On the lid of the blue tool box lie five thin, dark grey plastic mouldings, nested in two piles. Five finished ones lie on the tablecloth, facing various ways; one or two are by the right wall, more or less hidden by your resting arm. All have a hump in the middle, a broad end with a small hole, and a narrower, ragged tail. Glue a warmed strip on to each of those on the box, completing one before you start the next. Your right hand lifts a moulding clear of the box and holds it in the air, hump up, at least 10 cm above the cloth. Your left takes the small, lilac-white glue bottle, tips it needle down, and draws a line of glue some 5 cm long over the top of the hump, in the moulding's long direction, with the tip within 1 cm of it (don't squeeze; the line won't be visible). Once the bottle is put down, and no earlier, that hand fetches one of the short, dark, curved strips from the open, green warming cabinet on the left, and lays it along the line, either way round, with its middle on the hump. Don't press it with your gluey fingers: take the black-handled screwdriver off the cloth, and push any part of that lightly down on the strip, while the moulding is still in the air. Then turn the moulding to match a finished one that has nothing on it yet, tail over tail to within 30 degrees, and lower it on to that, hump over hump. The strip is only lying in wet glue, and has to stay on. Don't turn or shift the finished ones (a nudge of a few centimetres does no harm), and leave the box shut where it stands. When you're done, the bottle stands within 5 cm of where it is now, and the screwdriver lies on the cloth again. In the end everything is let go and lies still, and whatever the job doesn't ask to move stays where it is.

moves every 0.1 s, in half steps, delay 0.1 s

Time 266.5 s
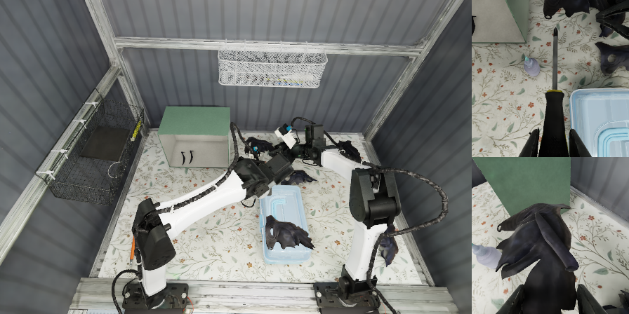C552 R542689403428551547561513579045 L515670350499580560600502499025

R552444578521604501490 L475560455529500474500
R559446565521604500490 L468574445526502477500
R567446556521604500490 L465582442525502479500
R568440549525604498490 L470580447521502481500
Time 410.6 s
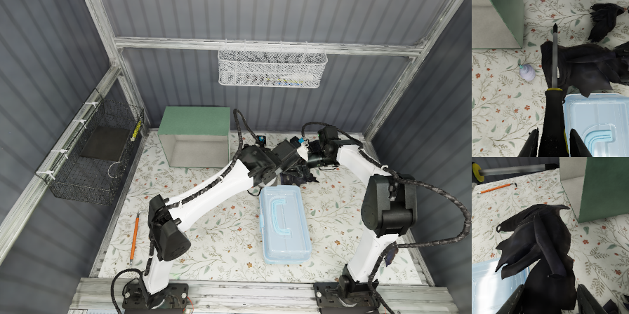C552 R548680375413548513520511597045 L519663354500582558600502498026

R606496443503538501490 L487512487524496488500
R606502438501542502490 L487516485523496486500
R604506437499544503490 L486522482522498484500
R603510435495546504490 L488526481524500482500
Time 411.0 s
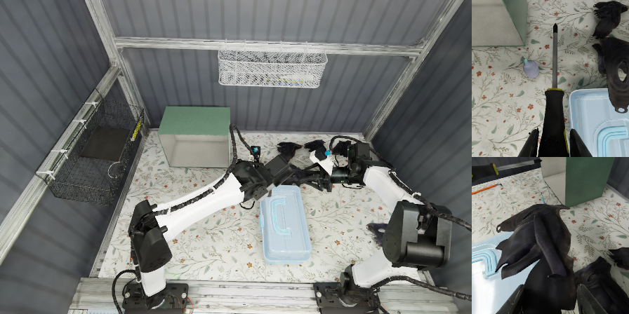C552 R566679363418547533541508591045 L515669350501578562600501497026

R602512438497550505490 L477550468525502479500
R602514440497552505490 L469566457525504479500
R601520436496554506490 L460582448524506482500
R599520436494556506490 L459586446522508484500
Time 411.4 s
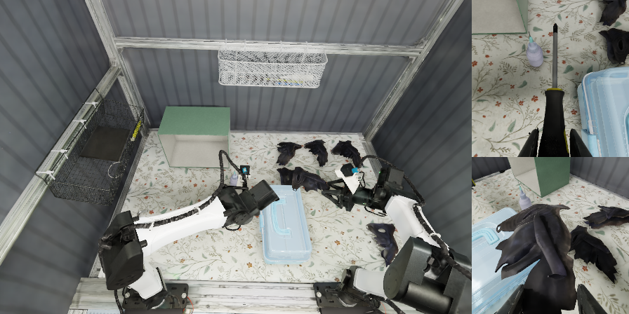C552 R584680351432546556566507575045 L508681341506575566600498493026

R596528431492556507490 L463584451518508486500
R592532428492558507490 L467582456517508488500
R592538428492558507490 L478570471513504489500
R592540426493558504490 L484564482511502490500
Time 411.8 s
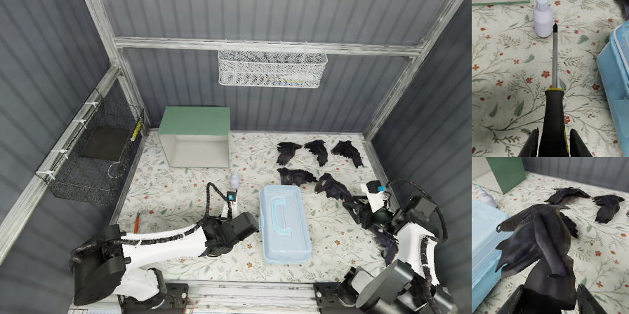C552 R602683340456547577588507546045 L498699330511573567599497487026

R592540426494556500490 L492558494506500494500
R592540426495556497490 L491560497502500499500
R588544421494554496490 L489552499501498504500
R585548418492554494490 L484550497499498509500
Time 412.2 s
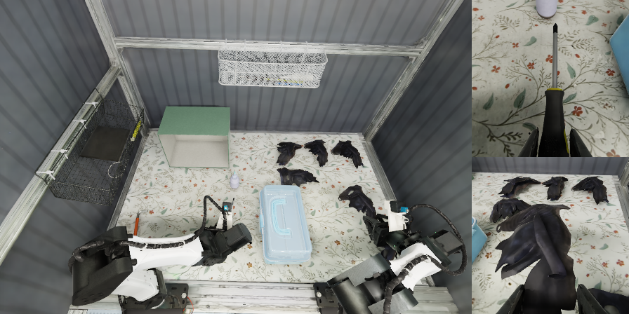C552 R619688327488548587599504511045 L496708327513573567599497485026

R582550417489548491490 L486534496498498507500
R579548418487542487490 L489522499
R572546424487534485490 L491516499
R564548431487528487490 L493516498
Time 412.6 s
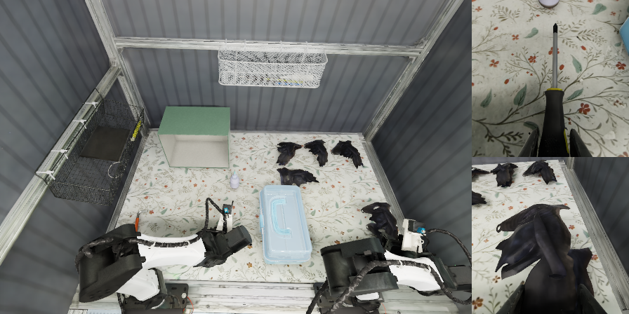C552 R633694313518551584598497481045 L495712327511574566599499485026

R548552447491520490490 L493518498
R541552457493514490490 L493518498
R522554476495508497490 L491514499
R511554488496502501490 L493508498
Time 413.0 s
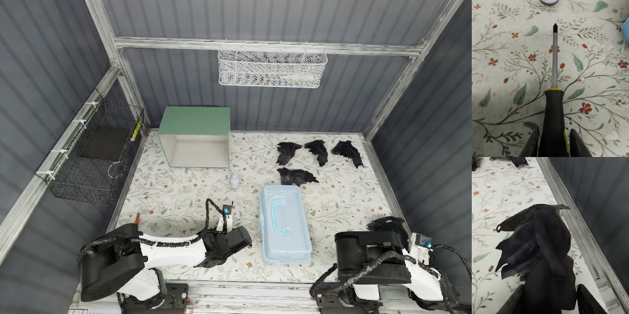C552 R640701305531553579594492468045 L494713327510574566599499485026

R497546497499500509490
R489540499500500513490
R491526499501500510490
R493518498501500508490
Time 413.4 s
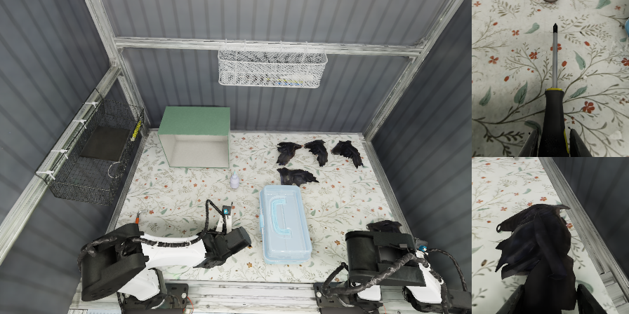C552 R640706305531554579595493468045 L494714327510574566599499485026

R497514499501500508490
R497512499501500508490
R496512499501500508490
R496512499501500508490
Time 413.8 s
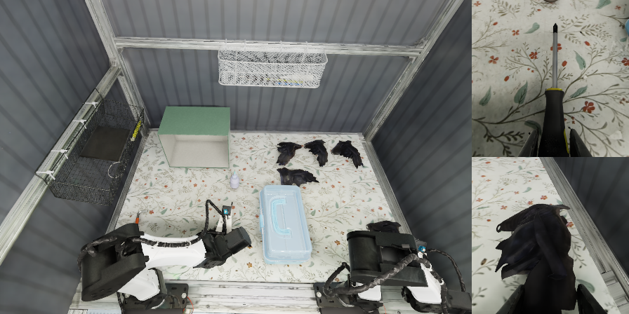C552 R640707305530554579595493468045 L494714327510574566599499485026

R497508499500502506490
R497506499
hold
hold
